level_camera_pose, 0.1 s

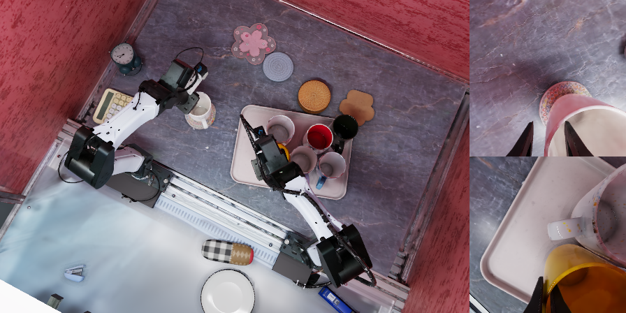R 92 1212 230, -15 92 37, 93 0 38, 8. L -139 1203 431, 27 91 31, 75 0 -66, 34. Camera 1299, 0 98 19, 100 0 0
R523803308485592537593500538008 L465801358527591531575500434034

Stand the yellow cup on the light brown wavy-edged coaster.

R523803308485592537593500538002 L465800358527591531575500434034
